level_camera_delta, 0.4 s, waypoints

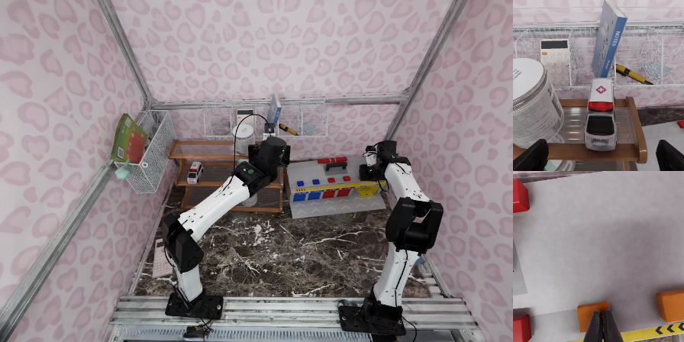R 450 750 626, 3 85 52, 100 0 -6, 0. L 21 525 591, 7 30 95, 100 1 -7, 88. Camera 898, -4 74 67, 100 5 0

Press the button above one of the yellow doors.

R498476495497499501500 L500510524506502499485
